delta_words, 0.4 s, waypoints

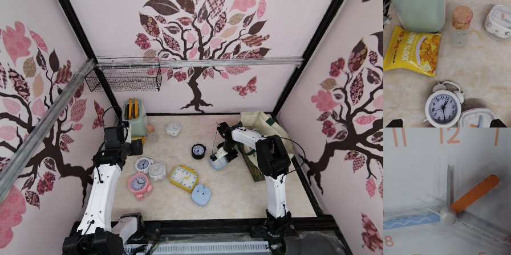R 201 867 494, 0 100 0, -50 0 86, 68. L -282 641 427, -6 72 69, 100 0 8, 70. Camera 891, 0 77 64, 100 1 0

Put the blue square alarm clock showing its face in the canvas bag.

R left 6 up 22 near 4 tipnear 1 close 25 L right 0 open 1
